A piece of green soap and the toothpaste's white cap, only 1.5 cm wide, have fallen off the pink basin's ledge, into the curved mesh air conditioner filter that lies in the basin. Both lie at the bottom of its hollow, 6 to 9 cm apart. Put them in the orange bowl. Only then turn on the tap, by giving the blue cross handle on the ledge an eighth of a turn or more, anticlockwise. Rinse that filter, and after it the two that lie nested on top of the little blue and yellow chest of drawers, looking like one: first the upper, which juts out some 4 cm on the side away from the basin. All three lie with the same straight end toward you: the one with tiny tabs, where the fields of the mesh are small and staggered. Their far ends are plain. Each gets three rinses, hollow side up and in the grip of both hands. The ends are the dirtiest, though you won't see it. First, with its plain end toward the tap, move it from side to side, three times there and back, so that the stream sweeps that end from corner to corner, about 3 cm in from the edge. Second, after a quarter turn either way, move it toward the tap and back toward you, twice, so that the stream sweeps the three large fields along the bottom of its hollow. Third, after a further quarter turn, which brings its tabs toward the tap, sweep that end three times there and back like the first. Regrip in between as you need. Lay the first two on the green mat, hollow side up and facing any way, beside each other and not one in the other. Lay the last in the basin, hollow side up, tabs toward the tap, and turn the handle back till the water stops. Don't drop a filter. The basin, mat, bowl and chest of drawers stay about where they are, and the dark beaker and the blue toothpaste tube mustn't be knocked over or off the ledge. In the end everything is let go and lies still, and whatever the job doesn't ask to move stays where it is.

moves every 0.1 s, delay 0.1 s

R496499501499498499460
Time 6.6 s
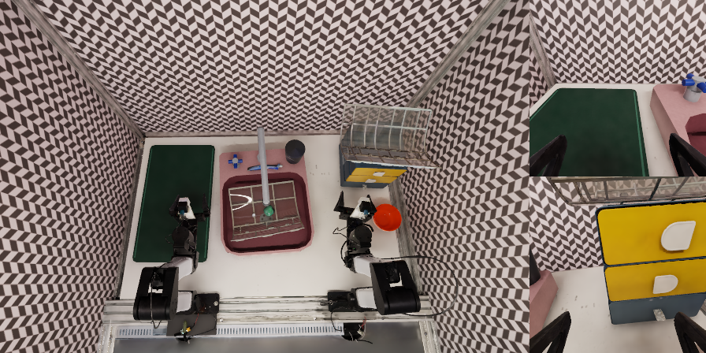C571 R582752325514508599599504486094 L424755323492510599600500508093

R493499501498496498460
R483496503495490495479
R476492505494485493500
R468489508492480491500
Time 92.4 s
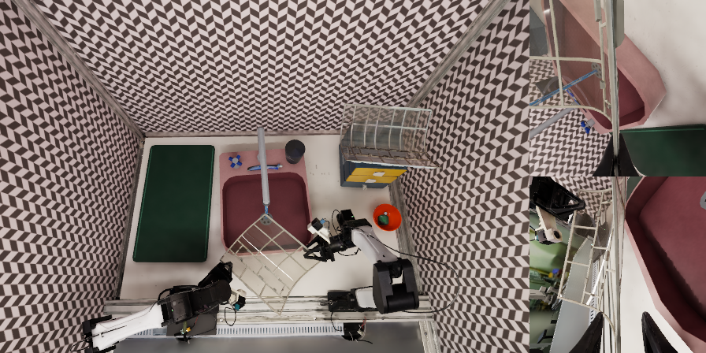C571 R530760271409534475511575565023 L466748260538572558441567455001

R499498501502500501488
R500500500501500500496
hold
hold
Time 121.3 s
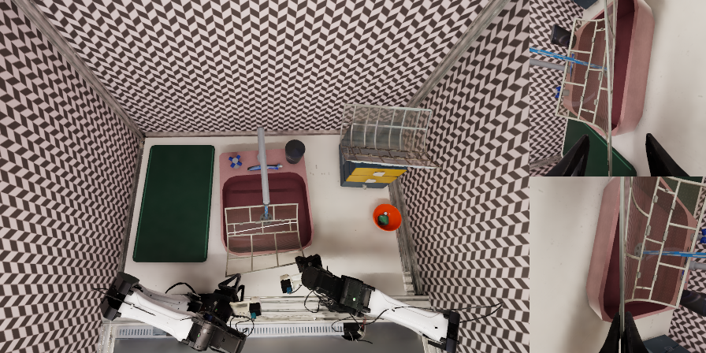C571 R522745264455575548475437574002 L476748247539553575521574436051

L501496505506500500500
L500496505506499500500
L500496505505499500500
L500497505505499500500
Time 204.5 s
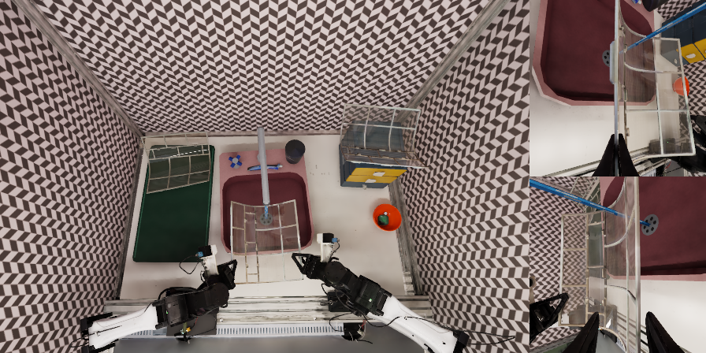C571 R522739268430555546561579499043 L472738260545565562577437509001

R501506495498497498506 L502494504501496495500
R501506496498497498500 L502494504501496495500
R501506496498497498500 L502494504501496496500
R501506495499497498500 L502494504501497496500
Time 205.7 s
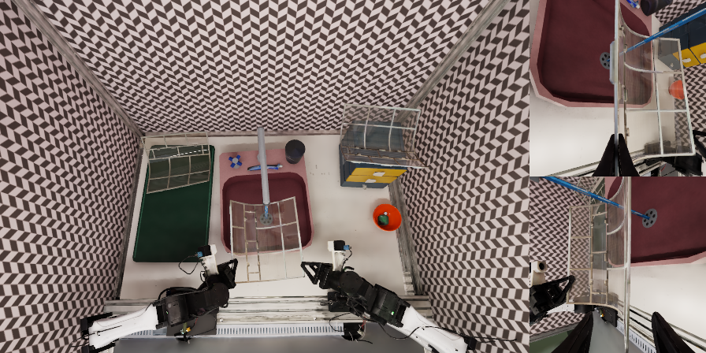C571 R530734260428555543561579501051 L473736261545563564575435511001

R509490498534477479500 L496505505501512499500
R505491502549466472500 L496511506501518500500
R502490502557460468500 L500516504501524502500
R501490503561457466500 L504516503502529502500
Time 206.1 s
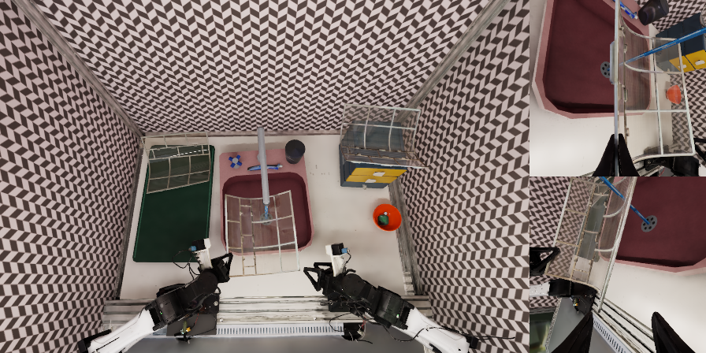C571 R532734259430557542571561536051 L468736267547560565574433509001

R501490503563455465500 L509514501503533500500
R501489503564454465500 L513510500504536499500
R500489503564454465500 L516509499504537498500
R500489502564453465500 L517510500504537497500
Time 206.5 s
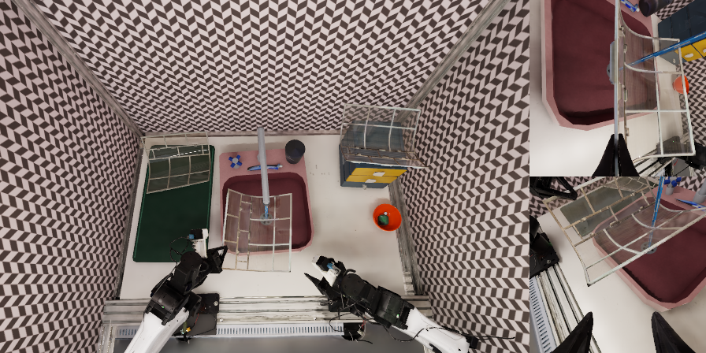C571 R531733259430557543554502584051 L464740272553562557577436498001

R500489502564453465500 L516508501504536496500
R502492504549464473500 L515505502506535494500
R505495506534475481500 L515501503507533493500
R509499511525482485500 L514495505509532492500
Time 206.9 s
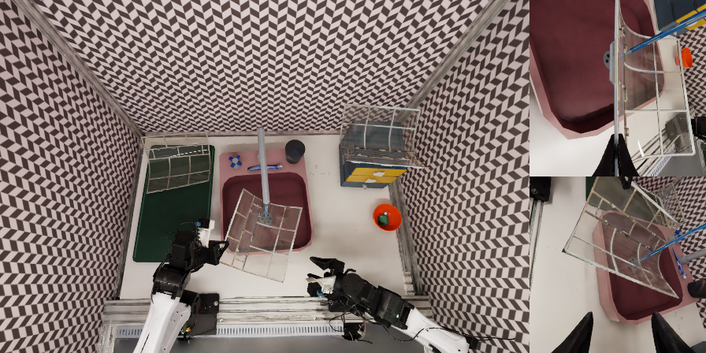C571 R531733259430556544508444583051 L464747276564565540575437481001

R511503512521483487500 L514492506509531492500
R511507511520482486500 L513491506509530492500
R510510508520480486500 L513494504507529492500
R510512504520478485500 L512496503505527492500
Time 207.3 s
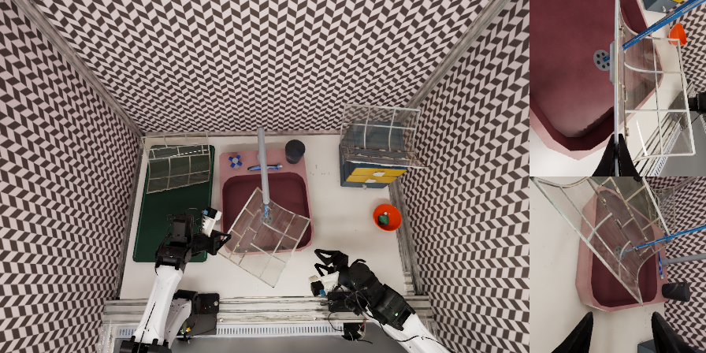C571 R536735265434556550491428569051 L465749283573563526568438461001

R510511502519479486500 L512496501504525491500
R505507499514482490500 L510494497503520491500
R501507498511483492500 L510493493501517491500
R499507498509485493500 L509492492500514491500
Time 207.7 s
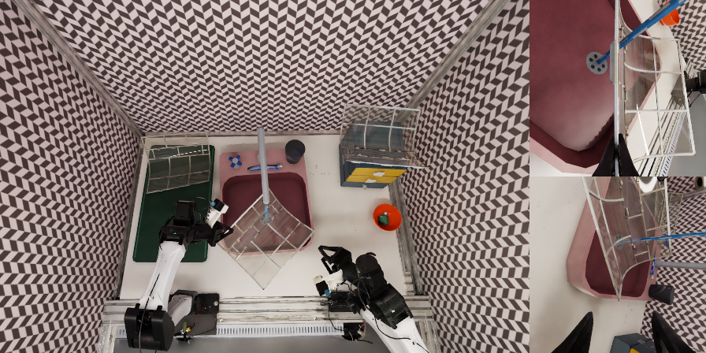C571 R541738268436557551472420553051 L467751287577563514558440445001

R500509500508488494500 L509492493499512491500
R499508500506491495500 L509493492497510491500
R495506501504493498500 L508492490496508491500
R493504502502495500500 L508491489496507491500
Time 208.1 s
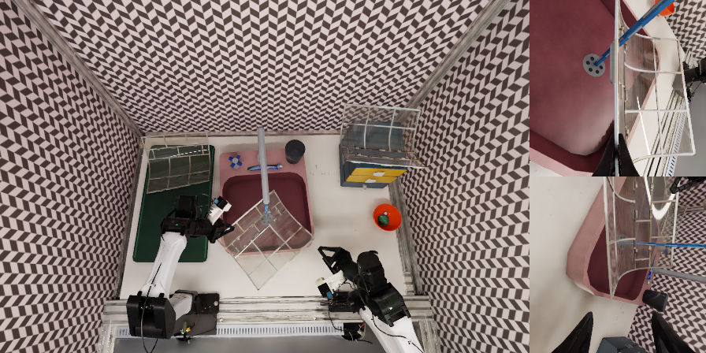C571 R542741268435558550461419544051 L467751289578562508553442438001

R491503504501496501500 L508491489496506491500
R491503505 L508491489495505491500
R492502504 L508492489495504491500
R494500503 L508491489495503490500
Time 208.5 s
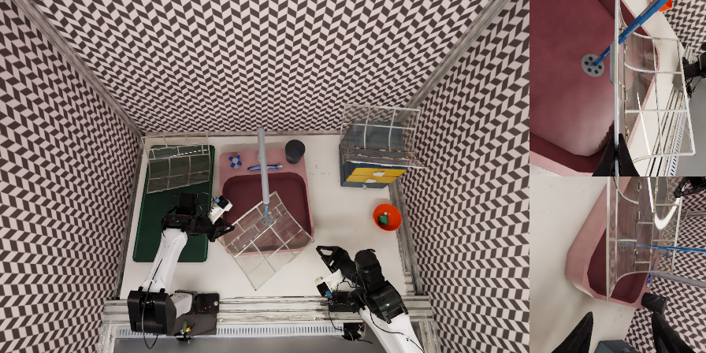C571 R541743269435558549459419541051 L467751290578562506551443435001

R496498502 L508491488494503490500
R496498501 L508491488494502490500
R496499500 L507491488494502491500
R496499500 L507491490495502492500
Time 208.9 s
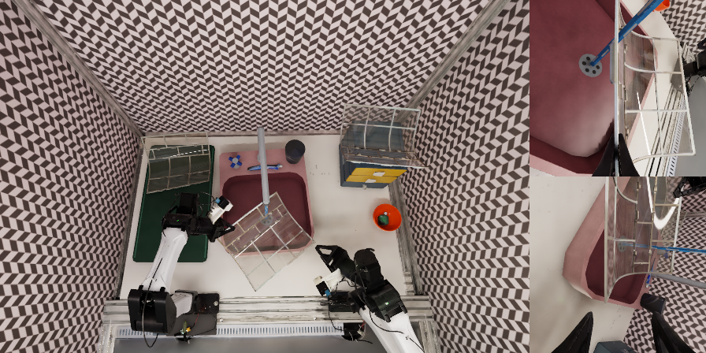C571 R540743270434557549459418541051 L468751289579561505549442435001

R497500500 L505493492496501493500
R498500500 L504495495497501495500
L502497498498500497500
hold
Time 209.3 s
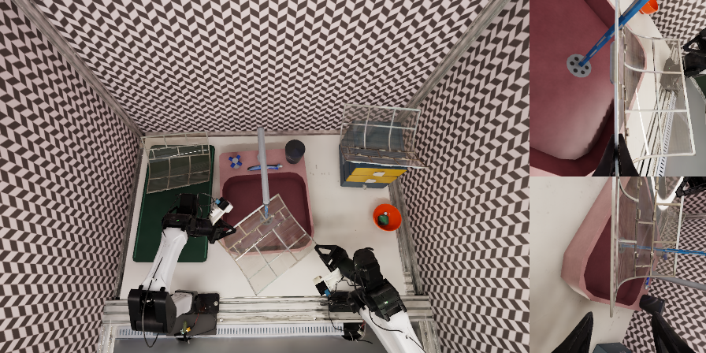C571 R540743270434557548459418540051 L469749287582557501544437437001

hold
hold
hold
hold
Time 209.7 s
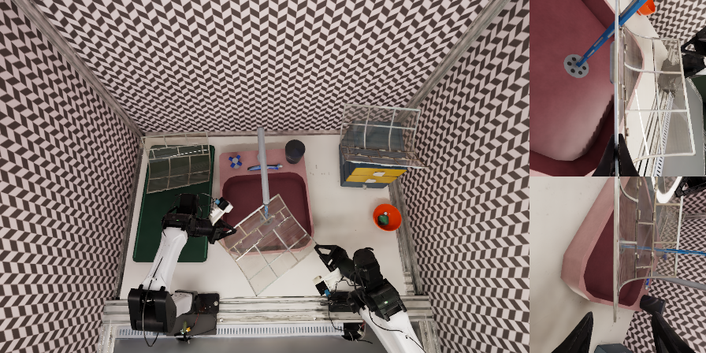C571 R539743270433557548460418541051 L470749286583556501544436437001

R492511505501501500500
R484521511503502501500
R482523515503502500500
R485514521504505501500
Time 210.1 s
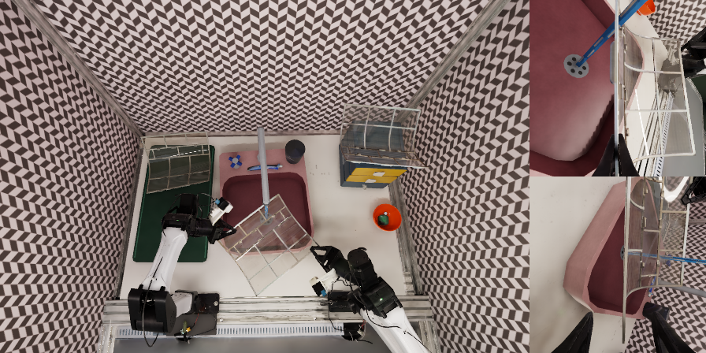C571 R536749269432558544458419541051 L470749287583556501544436437001

R492497521506506502500
R496491516506505503500
R500490511505504502500
R501493508504503501500
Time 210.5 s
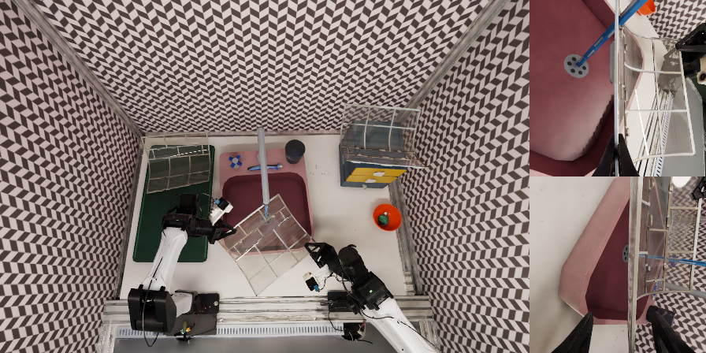C571 R533752272432557546459418541051 L470749287583556501544436437001

R502495506503503500460
R503496505503503500460
R502497504502503500467
R502497503502502500488
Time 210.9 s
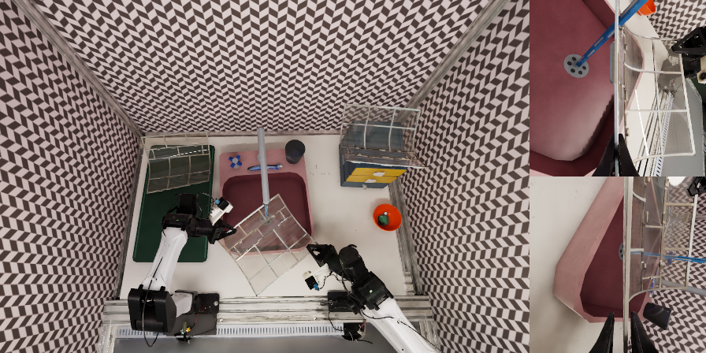C571 R533751274433556549461417540007 L470749287583556501544436437001

R502499501
hold
hold
hold
L500501500501500500540
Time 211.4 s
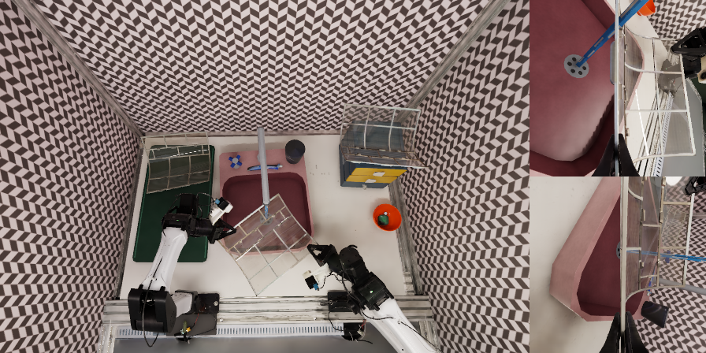C571 R533750274433555550461417539001 L470749287583556501544436437001

L500501500501500501540
L500501500500500501537
R498500498 L499501499500500501512
R498500498 L500501499500500500506
